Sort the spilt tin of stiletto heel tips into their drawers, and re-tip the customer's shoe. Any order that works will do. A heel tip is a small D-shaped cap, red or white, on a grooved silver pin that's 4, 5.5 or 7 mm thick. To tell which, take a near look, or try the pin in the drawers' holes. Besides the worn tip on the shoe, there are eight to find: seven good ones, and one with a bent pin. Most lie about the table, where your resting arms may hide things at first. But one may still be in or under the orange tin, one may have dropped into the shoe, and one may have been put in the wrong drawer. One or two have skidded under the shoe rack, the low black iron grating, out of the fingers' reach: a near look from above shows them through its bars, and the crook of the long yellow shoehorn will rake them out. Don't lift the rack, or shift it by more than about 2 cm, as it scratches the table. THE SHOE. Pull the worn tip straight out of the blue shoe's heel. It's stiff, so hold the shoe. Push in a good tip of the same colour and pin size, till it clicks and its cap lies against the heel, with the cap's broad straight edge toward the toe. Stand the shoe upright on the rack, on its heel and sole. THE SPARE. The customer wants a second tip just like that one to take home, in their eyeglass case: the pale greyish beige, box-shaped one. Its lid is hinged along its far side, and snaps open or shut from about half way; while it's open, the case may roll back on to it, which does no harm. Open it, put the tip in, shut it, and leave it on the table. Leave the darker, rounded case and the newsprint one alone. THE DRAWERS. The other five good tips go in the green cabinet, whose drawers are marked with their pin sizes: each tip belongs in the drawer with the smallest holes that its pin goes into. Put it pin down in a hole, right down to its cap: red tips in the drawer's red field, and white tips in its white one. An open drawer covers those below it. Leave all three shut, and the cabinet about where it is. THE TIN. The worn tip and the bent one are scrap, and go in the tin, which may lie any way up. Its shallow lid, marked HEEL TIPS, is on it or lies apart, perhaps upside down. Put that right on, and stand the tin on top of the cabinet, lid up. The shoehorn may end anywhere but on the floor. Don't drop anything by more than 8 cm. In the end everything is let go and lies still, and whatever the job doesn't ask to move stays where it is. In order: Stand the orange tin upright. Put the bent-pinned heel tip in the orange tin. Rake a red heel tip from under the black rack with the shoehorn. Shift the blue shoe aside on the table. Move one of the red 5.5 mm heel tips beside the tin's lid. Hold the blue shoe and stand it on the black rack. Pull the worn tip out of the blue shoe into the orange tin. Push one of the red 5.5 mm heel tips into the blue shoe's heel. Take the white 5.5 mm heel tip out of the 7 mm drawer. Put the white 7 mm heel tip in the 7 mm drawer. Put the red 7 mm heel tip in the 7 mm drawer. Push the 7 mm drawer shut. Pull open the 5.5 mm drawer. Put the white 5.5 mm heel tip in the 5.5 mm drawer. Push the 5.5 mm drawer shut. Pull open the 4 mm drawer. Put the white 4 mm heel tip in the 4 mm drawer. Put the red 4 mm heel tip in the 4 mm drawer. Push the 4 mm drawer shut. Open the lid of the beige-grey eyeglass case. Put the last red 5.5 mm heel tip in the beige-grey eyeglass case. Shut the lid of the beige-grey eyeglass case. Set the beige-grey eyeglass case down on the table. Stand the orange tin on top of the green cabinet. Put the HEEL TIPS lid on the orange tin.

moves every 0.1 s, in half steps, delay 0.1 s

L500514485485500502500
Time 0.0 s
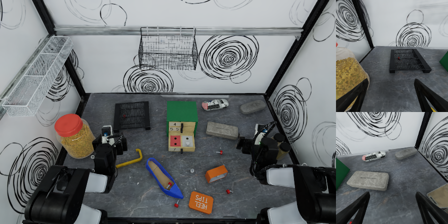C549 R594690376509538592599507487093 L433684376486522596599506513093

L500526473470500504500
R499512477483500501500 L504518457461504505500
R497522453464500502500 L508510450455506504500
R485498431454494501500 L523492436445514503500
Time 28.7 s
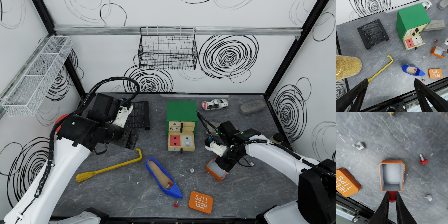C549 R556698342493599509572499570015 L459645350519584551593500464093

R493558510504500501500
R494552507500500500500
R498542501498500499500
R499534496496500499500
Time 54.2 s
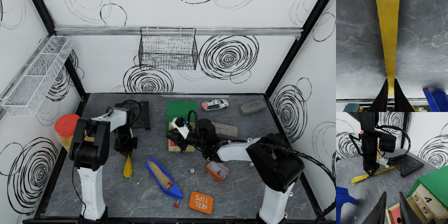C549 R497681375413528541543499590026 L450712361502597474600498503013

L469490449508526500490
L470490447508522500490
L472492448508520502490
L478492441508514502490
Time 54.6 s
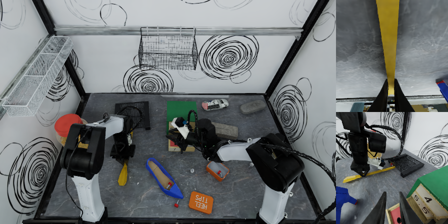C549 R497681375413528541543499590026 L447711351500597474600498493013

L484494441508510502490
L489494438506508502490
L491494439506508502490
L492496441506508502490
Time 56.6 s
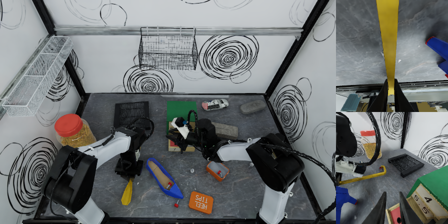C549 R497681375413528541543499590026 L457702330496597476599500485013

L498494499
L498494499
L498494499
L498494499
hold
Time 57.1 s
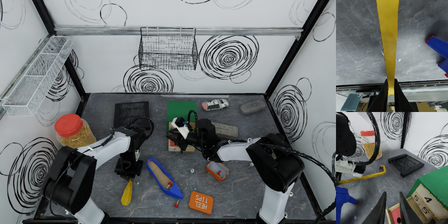C549 R497681375413528541543499590026 L457702330497597477599500485013

hold
hold
hold
L481468473490498505490
L463436449481498509490
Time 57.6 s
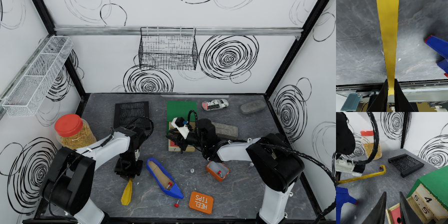C549 R497681375413528541543499590026 L457701329497597477599500485013

L454394445483478508490
L450368450488458507490
L456378466496424505490
L464396475499398504490
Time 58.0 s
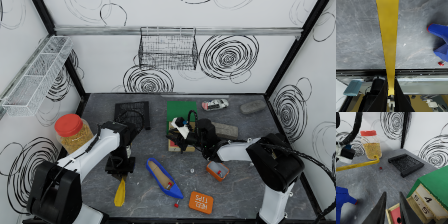C549 R497681375413528541543499590026 L451685325499597475600501499013

L467430484499384504490
L473452494500382500490
L474476497498382499490
L473488498499384498490
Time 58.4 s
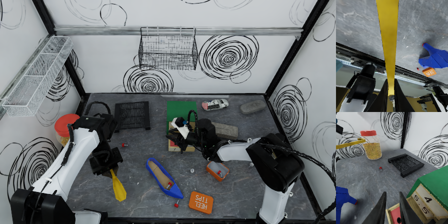C549 R497681375413528541543499590026 L445673324511598482585500553013

L470514502501386496490
L466538502504388495490
L460578503506400493490
L455602505510410495490
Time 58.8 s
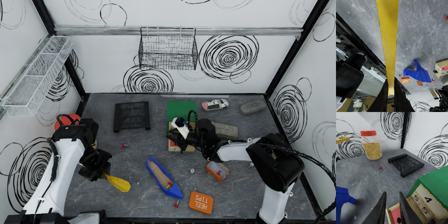C549 R497681375413528541543499590026 L439675322520598493541498591013

L457616504509436496490
L463616504509458498490
L471606508510478501490
L474598505508488502490
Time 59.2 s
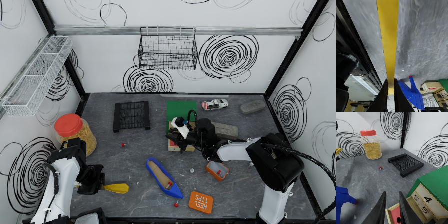C549 R497681375413528541543499590026 L433692318524597500507498600013

L479584506508494502490
L482574505506498502490
L487564502
L491558502504502501490
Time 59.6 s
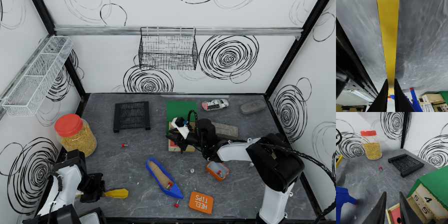C549 R497681375413528541543499590026 L431705316524597502500498600013

L497548495500504500490
L503540488494504498490
L503528490
L502518494
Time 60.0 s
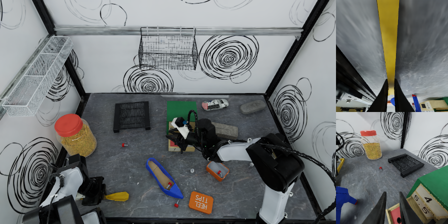C549 R497681375413528541543499590026 L431711315525597500499500600013

L499514496
L500512494
L500512492
L502512492
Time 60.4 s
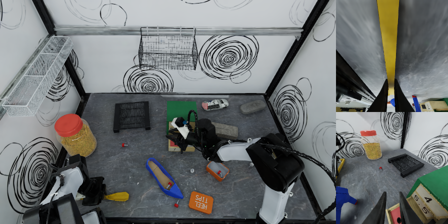C549 R497681375413528541543499590026 L430711315525597501499499600013

L502510494
L499506496
hold
hold
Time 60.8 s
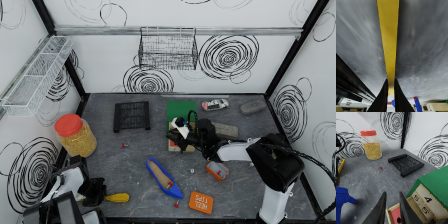C549 R497681375413528541543499590026 L431713314525597499500500600013

hold
hold
hold
R522508481488504492540
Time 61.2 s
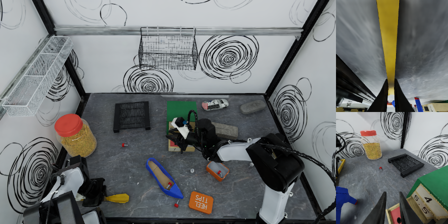C549 R497681375413528541543499590026 L431713314524597499501500600013

R547516462475510484540
R555518412453520468531 L502500501500498500518
R551518375437528452511 L502500501500498500518
R534512364436534442506 L502500501500498500515
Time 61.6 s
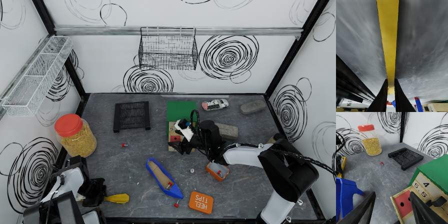C549 R503680368419539543548505587072 L431713314524597499501501600022

R522522361437534431500
R506528387451536427500
R496524407465536427500
R469534428481528438500 L501478490495500496500
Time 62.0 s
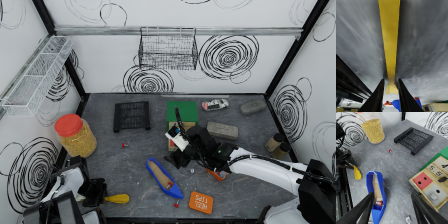C549 R498674347436566538558510581075 L431713314525597499501501600029

R445552446491520447500 L500456477491502495500
R453572469492510462500 L494444492496502499500
R463572485494504477500 L484440512506502502500
R486544498497504489500 L488460513
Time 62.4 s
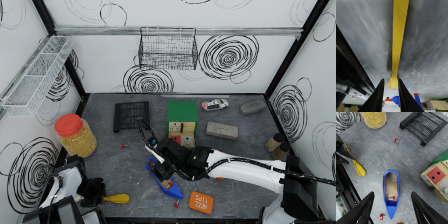C549 R486680336453580536562501579075 L430708313525597498499502600029

R492516506499504496500 L493476504
R493502508 L501488498
R493500508 L500488500
R491500508 L498488501
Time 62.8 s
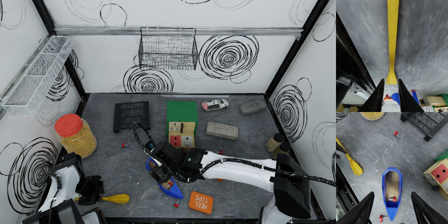C549 R486683336456582535562500578075 L429706314525597499499501600029

R492500506 L497490503
R494502505 L497490503
R499504504 L497494503
R500504500 L499496502
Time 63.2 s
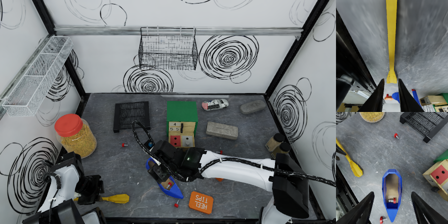C549 R485683337455582536563500578075 L429705314525597499501501600029

hold
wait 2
R490514507501498502500
R478528517503498505500
R475542520
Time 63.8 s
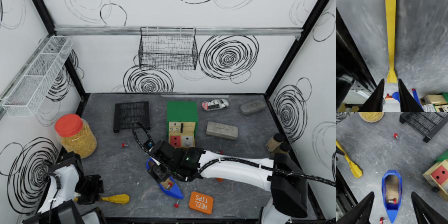C549 R485684338456582537563500577075 L429704314525597499501500600029

R477546516502498501500
R486542513
R491538510
R495528509500498500500
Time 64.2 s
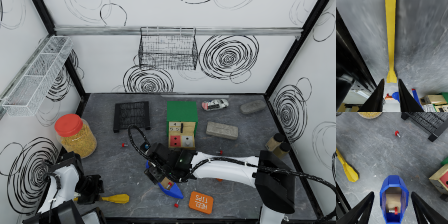C549 R481691339456582536563500577075 L429704314525597499501500600029

R500526506
R505522504
R506518502
R506516500
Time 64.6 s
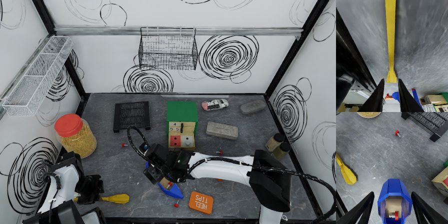C549 R480692340455582537564500577075 L429704314525597499501500600029

R508516500
R509516498
R511516499
R509516498
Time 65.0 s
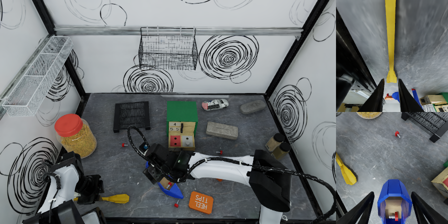C549 R480693341455581537564500577075 L429704314525597499501500600029

R505510497
R501504498
hold
hold
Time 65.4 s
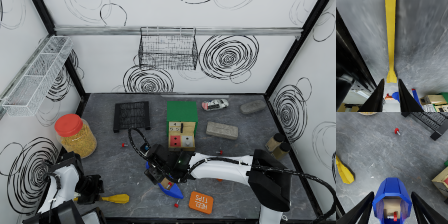C549 R481694340456582536563500578075 L429704314525597499501500600029

hold
hold
R500500500499500498492
R500500500499500498492
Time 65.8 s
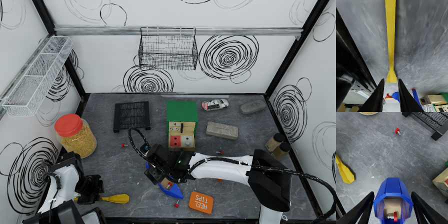C549 R481694340455582536563500578073 L429704314525597499501500600029

R500500500501500498484
R500498500501500498484
R500494500500500500484
R500494500500500500484
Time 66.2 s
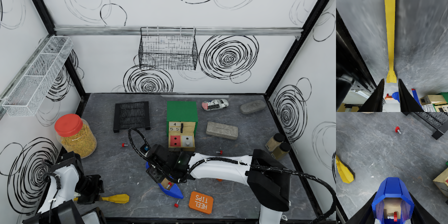C549 R481695340456582536563500578053 L429704314525597500501500600029

R498494501500500500484
R498494501500500500484
R498494501500500500492
R498494501502500501492
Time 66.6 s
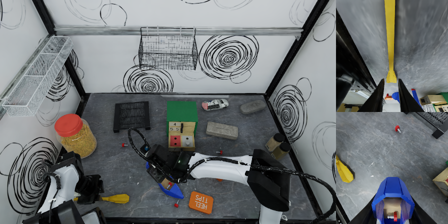C549 R481695340457583535563499578050 L429704314525597500501500600029

R509478498499504496492
R522462496496508491490
R516442515496522493490
R510428536499536498490
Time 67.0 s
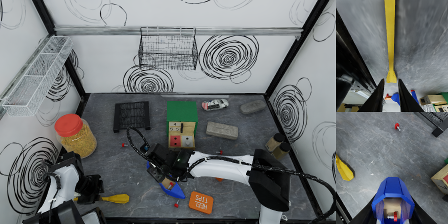C549 R482693340460585534563499577050 L429704314525597500501500600029

R500434558501548502490
R498460572504556501490
R501494575502558499490
R501512573501558496490
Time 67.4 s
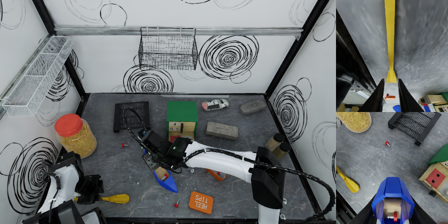C549 R479682348465583542577500564050 L429704314525597500501500600029

R496516572504556501490
R489512574507552506490
R488520561508540507490
R488528549508530507490
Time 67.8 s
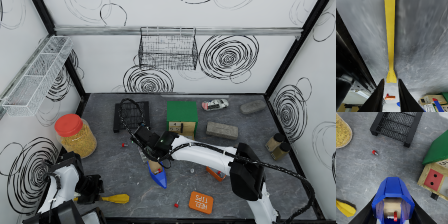C549 R475685359476583550590500544050 L429704314525597500501500600029

R493534529507518504490
R492532519507510504490
R499524512507508504490
R506524508506506502490
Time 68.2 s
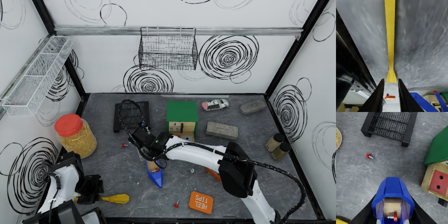C549 R474691362479583551593500538050 L429704314525597500501500600029

R509522505504506499490
R508514507504506499490
R506508508504506499490
R506506508504506499490
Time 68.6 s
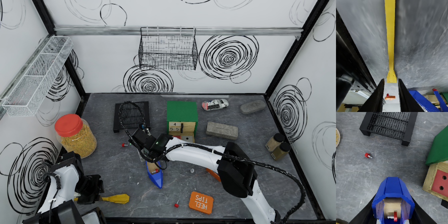C549 R474693362479583552593500538050 L429704314525597500501500600029

R507508506504506499490
R507508506504506499490
R507508506504506499490
R505506504
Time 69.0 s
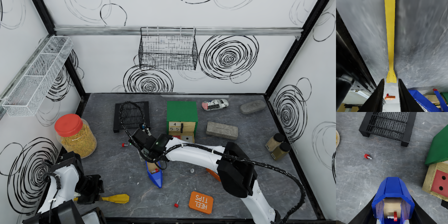C549 R475693363479582553593500536050 L429704314525597500501500600029

R501504502
hold
hold
hold
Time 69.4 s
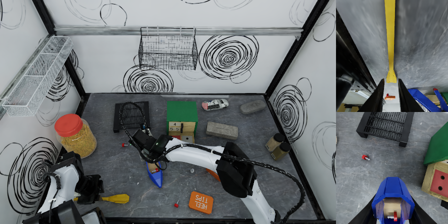C549 R475694363480582554594499535050 L429704314525597500501500600029

hold
L513490520498490499505
L527478543496482501505
R501500498498498499527 L534464583496484505500
R501500498498498499527 L534458610498486508500
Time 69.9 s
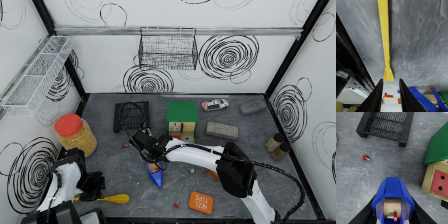C549 R475694363481582554594499535053 L431702318524597499500501600034

R501500498498498499519 L525460626498494520500
L516464630499500533500
L509472632500506544500
L505478633500510550500
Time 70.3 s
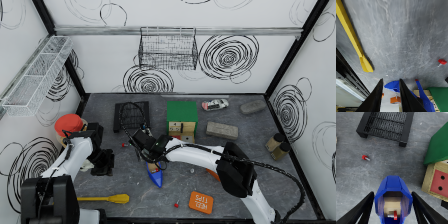C549 R475694364480582554594499535075 L437694340515599500503500600034

R509486482497500497500 L507492633499512546500
R518470468495500494500 L509504632498514541500
R522450461495500494500 L504524622498508527500
R521424458 L501538611497504516500
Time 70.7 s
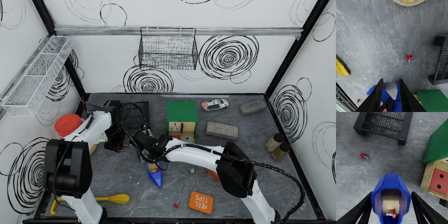C549 R477695362483583553594497535075 L442692365497600503511497599034

R509406463503500505500 L493546575495500509500
R498400472507500510500 L491548552494500507500
R494418484507500512500 L490534520494500507500
R498438493505502510500 L489520509496500505500
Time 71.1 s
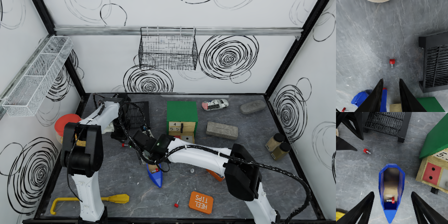C549 R478688357483584552593497536075 L443698378494600502512499599034

R501452498504502507500 L489510503
R501458498505502506500 L489508503
R498456499504502507500 L489508503
R498456499504502507500 L491508504
